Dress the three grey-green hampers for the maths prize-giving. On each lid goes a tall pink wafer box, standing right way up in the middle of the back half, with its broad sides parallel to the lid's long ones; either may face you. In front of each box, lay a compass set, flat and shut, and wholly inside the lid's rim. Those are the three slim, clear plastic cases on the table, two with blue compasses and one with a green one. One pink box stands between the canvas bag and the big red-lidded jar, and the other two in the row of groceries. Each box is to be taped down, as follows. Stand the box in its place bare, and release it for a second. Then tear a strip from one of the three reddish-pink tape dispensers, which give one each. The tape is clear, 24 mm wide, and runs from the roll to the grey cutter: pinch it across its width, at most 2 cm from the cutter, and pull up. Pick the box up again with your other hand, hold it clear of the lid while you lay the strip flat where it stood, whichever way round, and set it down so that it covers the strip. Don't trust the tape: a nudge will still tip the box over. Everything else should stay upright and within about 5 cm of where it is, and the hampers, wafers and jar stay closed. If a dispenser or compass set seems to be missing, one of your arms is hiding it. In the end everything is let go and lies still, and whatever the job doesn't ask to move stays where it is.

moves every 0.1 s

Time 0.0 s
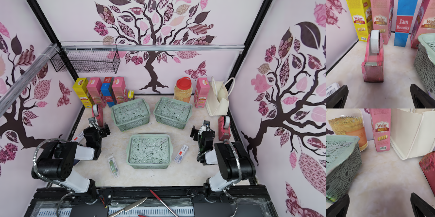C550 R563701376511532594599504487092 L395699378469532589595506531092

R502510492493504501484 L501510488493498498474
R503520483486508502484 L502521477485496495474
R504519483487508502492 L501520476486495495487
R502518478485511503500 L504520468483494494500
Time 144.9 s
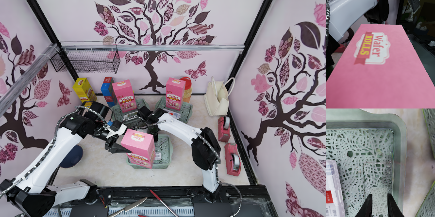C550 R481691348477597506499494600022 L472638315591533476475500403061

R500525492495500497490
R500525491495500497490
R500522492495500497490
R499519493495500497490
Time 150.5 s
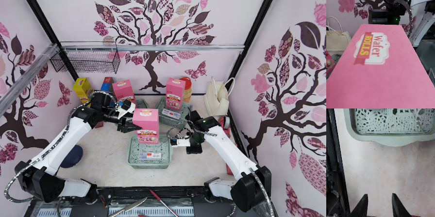C550 R534683329480598500498499600035 L477639344594533498498500400060

L500509509
L499507508
L499507508
L499507507
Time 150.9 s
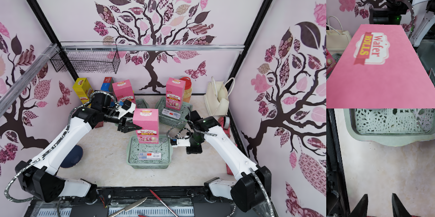C550 R534683329480598500498499600035 L477640344594533499499500400060

L499507507
L499506506
L499503505
L500501503
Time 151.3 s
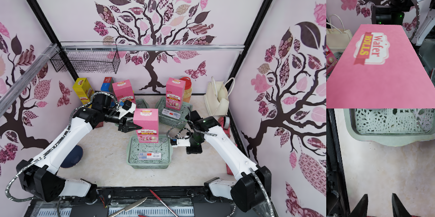C550 R534683329480598500498499600035 L477641346594534501501500400060

hold
hold
hold
hold
L501506501501500499490
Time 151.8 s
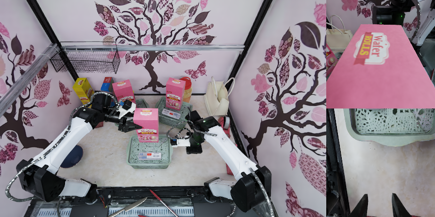C550 R534683329480598500498499600035 L477642346594533501501501400060

L501511503503500499490
L501518502503500499490
L501518502504500499490
L501519501504500498490
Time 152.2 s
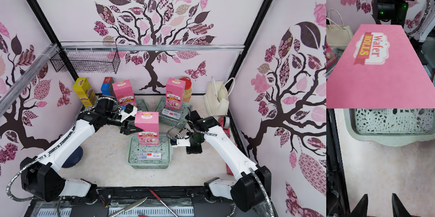C550 R534683329480598500498500600035 L477649347594534501501499400060

L501519500504501498490
L501515499504501498490
L501511498504501498490
L501507497504501499490
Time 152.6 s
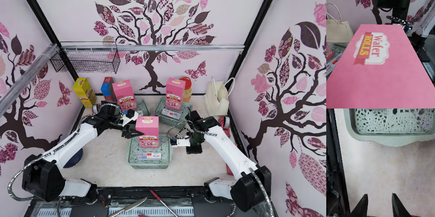C550 R534683329480598500498500600035 L477658347594534501501499400060

L500506496502501499490
L500503496
L500502496
L500502496
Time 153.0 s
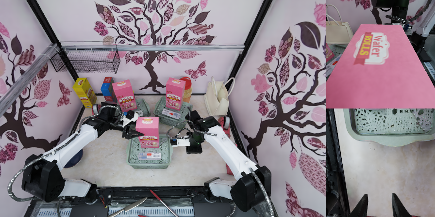C550 R534683329480598500498500600035 L477659347594533501501500400060

L500502496
L500502496
L500502496
L500502496500500501532
